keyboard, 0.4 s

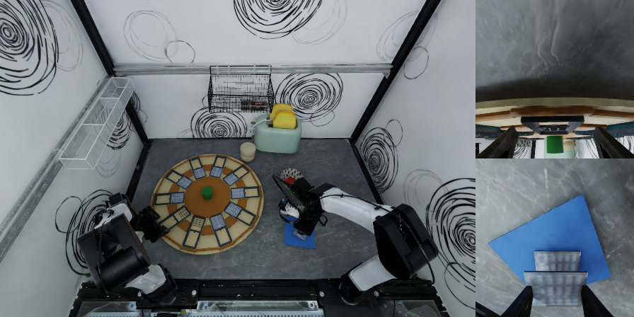R 255 834 342, 0 100 -1, 57 0 82, 51. L -305 838 357, 36 87 32, -65 -1 76, 74. Camera 885, 0 77 64, 100 0 0

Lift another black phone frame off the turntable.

R> x4
